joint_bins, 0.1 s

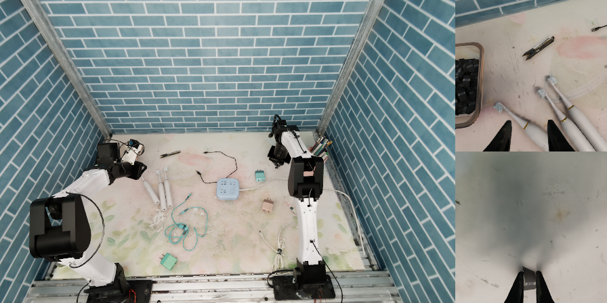R joints 1 145 129 -67 4 27, 514 -307 14, 10 -6 -99, -46 -89 1, 13. L joints 7 97 63 -16 18 19, 440 302 117, 65 -24 -72, -34 -94 1, 38. Camera -133 -47 881, 65 -2 -76, -3 -100 0

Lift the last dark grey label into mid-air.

128 126 130 126 128 128 0 121 119 118 132 132 132 105
